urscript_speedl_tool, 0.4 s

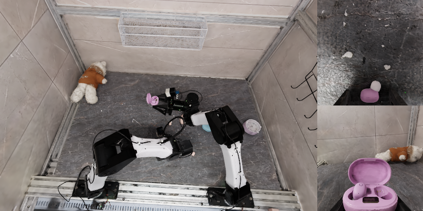R 7 720 496, -99 -6 11, 11 7 99, 59. L 45 854 286, -14 91 39, 95 1 31, 49. Camera 869, 2 83 55, 100 -3 0

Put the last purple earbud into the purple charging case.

speedl(in_tool([0.000, 0.000, 0.000, 0.00, 0.00, 0.00]), a=5) # right
rq_move(123) # right
speedl(in_tool([0.000, 0.001, 0.001, 0.00, 0.00, 0.00]), a=5) # left
rq_move(210) # left
